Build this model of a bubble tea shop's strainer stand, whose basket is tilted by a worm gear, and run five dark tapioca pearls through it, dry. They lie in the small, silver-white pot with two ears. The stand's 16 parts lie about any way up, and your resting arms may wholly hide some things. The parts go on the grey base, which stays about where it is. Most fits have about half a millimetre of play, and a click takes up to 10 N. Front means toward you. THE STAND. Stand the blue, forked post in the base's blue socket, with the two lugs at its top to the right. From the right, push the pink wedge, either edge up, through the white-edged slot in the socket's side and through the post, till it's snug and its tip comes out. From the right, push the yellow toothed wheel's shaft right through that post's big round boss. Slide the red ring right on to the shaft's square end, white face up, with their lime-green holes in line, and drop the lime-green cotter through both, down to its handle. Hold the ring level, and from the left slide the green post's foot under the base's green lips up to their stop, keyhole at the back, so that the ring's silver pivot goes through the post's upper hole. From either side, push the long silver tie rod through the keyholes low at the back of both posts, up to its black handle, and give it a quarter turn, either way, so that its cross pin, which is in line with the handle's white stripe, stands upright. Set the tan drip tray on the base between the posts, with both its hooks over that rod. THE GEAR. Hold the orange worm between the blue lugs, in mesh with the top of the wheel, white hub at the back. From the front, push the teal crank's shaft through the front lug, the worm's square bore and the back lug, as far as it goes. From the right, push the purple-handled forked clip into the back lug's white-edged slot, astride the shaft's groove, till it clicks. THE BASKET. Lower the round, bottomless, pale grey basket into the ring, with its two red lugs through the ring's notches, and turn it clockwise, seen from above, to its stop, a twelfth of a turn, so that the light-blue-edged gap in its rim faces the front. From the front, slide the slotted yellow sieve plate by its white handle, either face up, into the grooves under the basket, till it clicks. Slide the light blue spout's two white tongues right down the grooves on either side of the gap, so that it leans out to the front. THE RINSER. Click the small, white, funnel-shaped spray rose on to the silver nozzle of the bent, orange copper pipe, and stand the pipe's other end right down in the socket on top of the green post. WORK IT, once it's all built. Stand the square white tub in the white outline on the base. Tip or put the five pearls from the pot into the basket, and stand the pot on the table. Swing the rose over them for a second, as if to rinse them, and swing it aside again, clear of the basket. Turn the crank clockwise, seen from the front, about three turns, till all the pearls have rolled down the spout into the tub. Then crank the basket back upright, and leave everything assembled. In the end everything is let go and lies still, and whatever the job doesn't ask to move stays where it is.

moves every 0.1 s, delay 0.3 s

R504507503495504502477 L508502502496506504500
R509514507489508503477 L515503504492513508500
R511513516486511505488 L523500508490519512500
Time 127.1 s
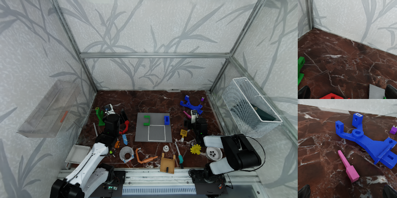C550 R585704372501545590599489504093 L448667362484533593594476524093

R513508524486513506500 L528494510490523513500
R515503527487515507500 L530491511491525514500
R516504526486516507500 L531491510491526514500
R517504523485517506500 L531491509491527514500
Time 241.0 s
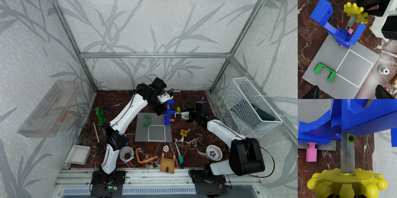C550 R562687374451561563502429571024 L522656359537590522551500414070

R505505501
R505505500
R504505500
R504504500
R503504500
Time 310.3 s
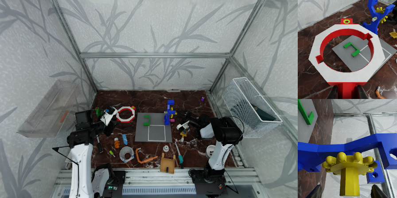C550 R553687372416498554503400501064 L458653337555555563575501434022

R494499503501499499500
R493498502
R495498502502499499500
R497499501
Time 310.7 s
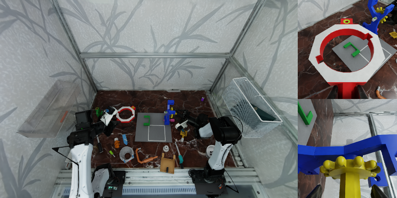C550 R550687373416499554503400502064 L458653337555555563575501434022

hold
hold
hold
R500501500502500499460
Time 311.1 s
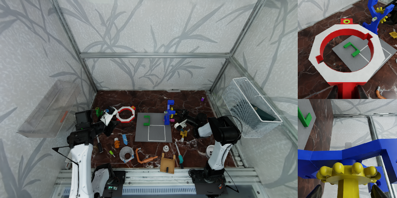C550 R549686374415498553503400502064 L458653337555555563575501434022

R500500500502500500460
R500500500501500500460
R500500499500500500475
R500501499500500500477
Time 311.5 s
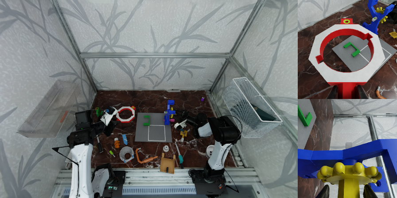C550 R549686374415498553502400500035 L458653337555555563575501434022

R500501499500500500477
R500501499500500500477
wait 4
L506500506501509501490
L513500513501517502490
L518503523501524503490
L521510530499527502490
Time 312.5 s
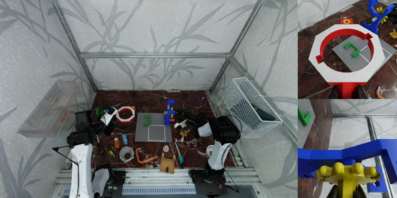C550 R549686374415498553502400499023 L458653337555555563575501434022

L522516532499527502490
L523517531500527501490
L518509518502520500490
L519512516502519498490
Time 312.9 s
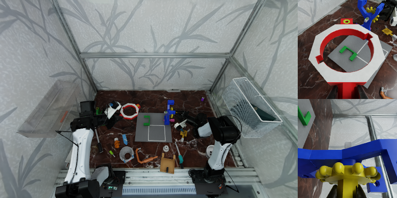C550 R549686374415498553502400499023 L462654346565557550559502420022

L520516516501520497490
L520517517500519497490
L521524518499518496490
L522526515499518496490
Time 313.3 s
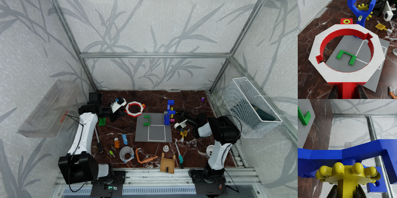C550 R549686374415498553502400499023 L467657356573558536542504409022

L523523515499518495490
L524526516499518495490
L524530514499517494490
L525532514499517494490
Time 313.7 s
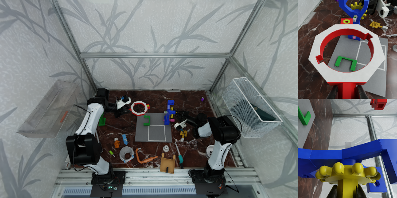C550 R549686374415498553502400499023 L472664363578557525527505404022

L519524507498512494490
L520523506498510494490
L520523504497509495490
L522525507497509495490
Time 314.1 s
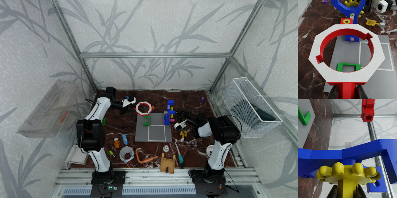C550 R549686374415498553502400499023 L480674372583554511509506401022

L519523505496508495490
L517520500494505496490
L515514498494503497490
L516512497493501498490
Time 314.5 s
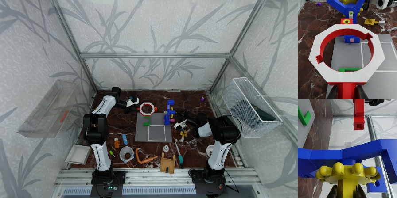C550 R549686374415498553502400499023 L485679375585553505502507400022

L513511496492501498490
L511511495492500498490
L509511494491500498490
L510510492491500498490
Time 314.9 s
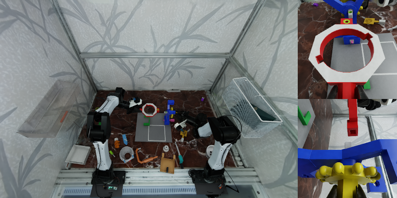C550 R549686374415498553502400499023 L490683377585552502497508400022

L511510490491501498490
L511510489491501499490
L510510489491500499490
L507511489491500499490
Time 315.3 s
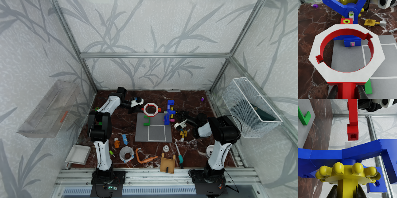C550 R549686374415498553502400499023 L492683377586552502497508400022

L503511490491500499490
L501510490491500499490
L501510490491500499490
L501510490491500499490
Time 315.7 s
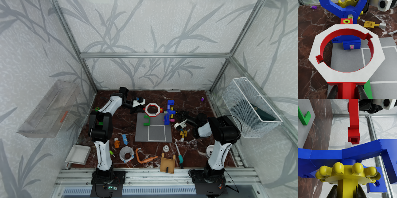C550 R549686374415498553502400499023 L495683377586551501496508400022

L501510490491500499490
L501510490492500499490
L501509492493500499490
L501506495495500499490
L501503498
hold
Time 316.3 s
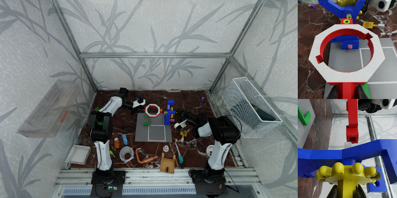C550 R549686374415498553502400499023 L495684376586551500497505400022

hold
hold
hold
hold
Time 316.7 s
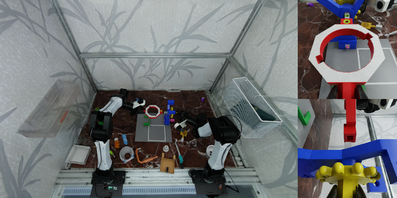C550 R549686374415498553502400499023 L495685375586550498497501400022

L502500499500500501490
L504500498500499502490
L505499497499498503490
L505498498500498504490
L502495502503498503490
L499493505505498503490
L497493505506498503490
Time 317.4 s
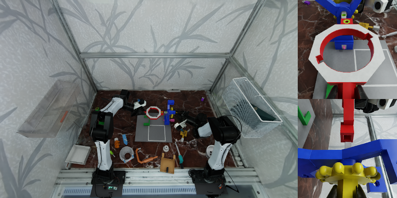C550 R549686374415498553502400499023 L497687373586550495497497400022

L497492505506498503490
L497492505506498503490
L496491505506498503490
L497491505506499503490
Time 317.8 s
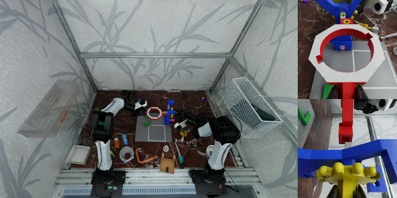C550 R549686374415498553502400499023 L498687372586550494497494400022

L498492503505499502490
L498495502503500501490
L499498502
hold
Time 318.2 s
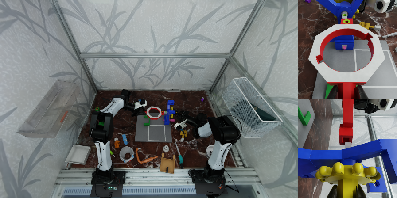C550 R549686374415498553502400499023 L498686373585552496498496400022

hold
L501500501
L502500502
L502500502
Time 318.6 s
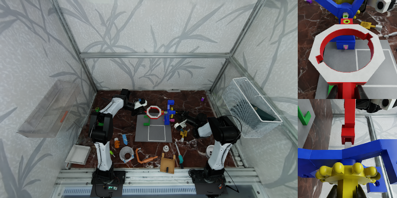C550 R549686374415498553502400499023 L497685373585553498499499400022

L502501502
L502502501
L502502500
L503502501
L503502501
L504502501
L504503501
L505504501
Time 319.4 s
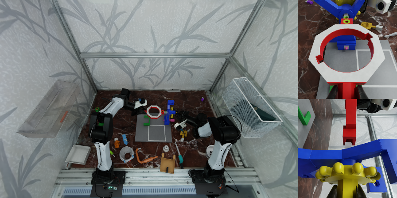C550 R549686374415498553502400499023 L498684373585553498498500400022

L505504501
L506504501
L507504500
L507504500
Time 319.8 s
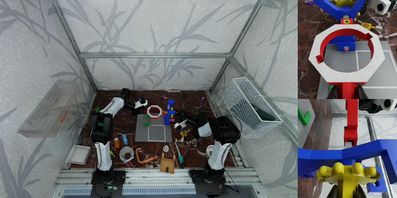C550 R549686374415497553502400499023 L498684373585553498498500400022

L507504500
L506504500
L506504500
L506504500
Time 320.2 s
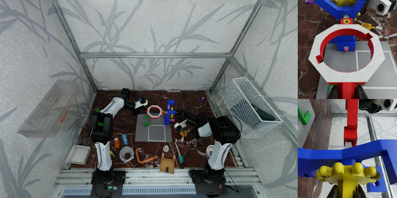C550 R549686374416497553502400499023 L498684373585553498499498400022

L506504500
L506504500
L506504500
L499510498498499503490
L492517496495497506490
L492517496495498506490
L492515496495498505490
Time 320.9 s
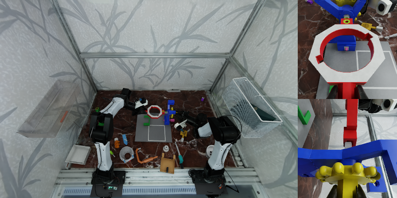C550 R549686374416497554502400499023 L499684374585553498499498400022

L493515495495498505490
L494515496496498504490
L495509500498498502490
L497503504500498500490
L499502500499499499490
L501502495497500498490
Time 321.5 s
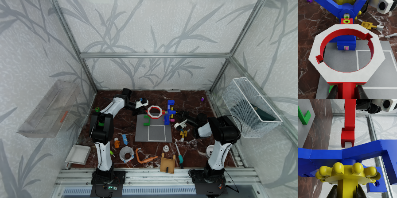C550 R549686374416497554502400499023 L499685373584554499499498400022

L503501491496501497490
L505500488495502496490
L504500488495502497490
L502502491496501498490
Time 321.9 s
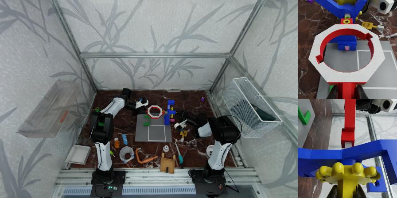C550 R549686374416497554502400499023 L499685374584554499500499400022

L500504493497501499490
L499506495497500500490
L499506495497500501490
L499504497499500500490
L499501499500501499490
L498501499
L498501499
L498501499
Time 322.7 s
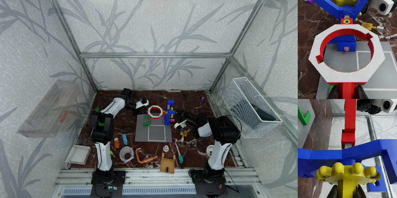C550 R549686374415497553502400499023 L500685374584554499499498400022

L498501499
L498501499
L498501499
L498501499
L499501498
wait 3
L500501498
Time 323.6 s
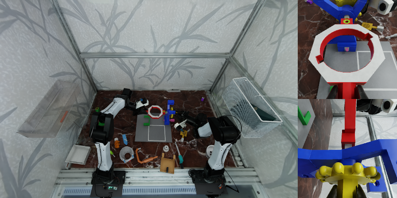C550 R549686374415497553502400499023 L500685374584554499499499400022

L501501498
L501501498
L501501498
hold
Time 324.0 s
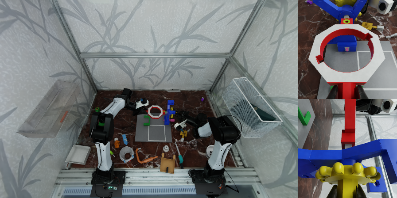C550 R549686374415497553502400499023 L500685374584554499498500400022

hold
hold
hold
hold
L501500499
